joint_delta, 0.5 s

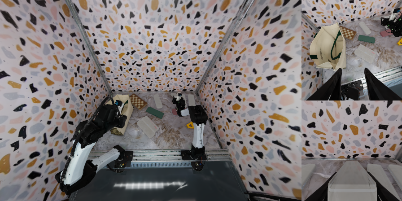R joints 7 129 62 61 8 0, 575 -251 105, 100 -1 -8, -1 -100 1, 69. L joints -32 55 95 -88 -12 -13, 164 241 364, 69 -18 -70, -25 -97 -1, 49. Camera -131 66 885, 64 -2 -77, -1 -100 1

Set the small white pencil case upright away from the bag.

R507422540093498545496 L500500500500500500501
